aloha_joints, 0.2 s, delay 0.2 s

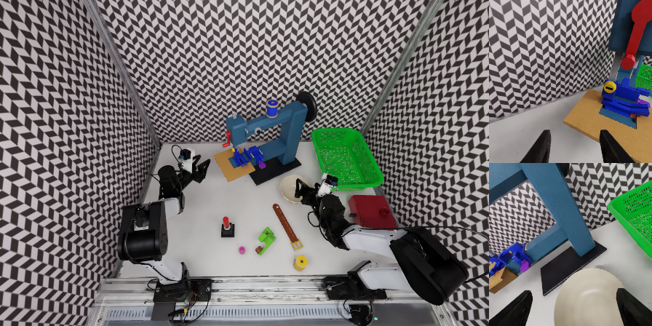R joints 29 76 18 48 20 31, 347 -177 163, 97 15 -18, 5 -89 -45, 90. L joints 7 94 39 53 39 -1, 444 251 211, 84 -54 -4, -54 -84 5, 47. Camera -120 72 884, 63 1 -78, -1 -100 -2
[0.117, 1.645, 0.684, 0.917, 0.688, -0.010, 0.51, 0.509, 1.328, 0.309, 0.843, 0.345, 0.538, 1.00]

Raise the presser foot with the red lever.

[0.168, 1.689, 0.853, 0.784, 1.003, 0.024, 0.50, 0.660, 1.426, 0.392, 0.835, 0.375, 0.801, 1.00]
